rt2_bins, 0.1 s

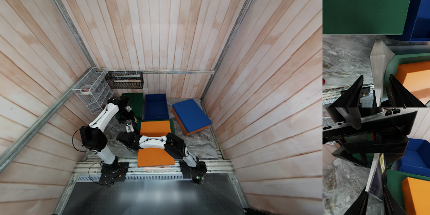R 266 189 163, 90 24 -37, 26 -97 1, 31. L 327 208 171, 5 -19 -98, 6 -98 19, 54. Camera -118 -50 874, 64 -1 -77, -1 -100 0

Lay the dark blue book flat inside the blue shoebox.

0 128 128 128 128 128 128 171 128 128 128 129 129 129 216
